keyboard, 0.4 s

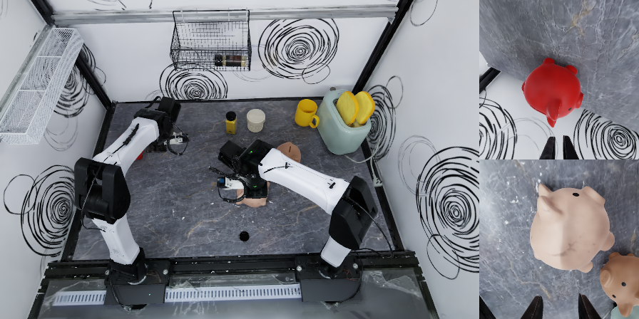R 54 757 339, 13 98 17, 0 -17 99, 32. L -327 757 518, -52 79 31, 11 42 -90, 9. Camera 915, 0 86 51, 100 0 0

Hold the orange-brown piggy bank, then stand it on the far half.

R> d15 r16 w41 i2 e3 l3 L> d15 r9 s7 i3 e3 l6 x1
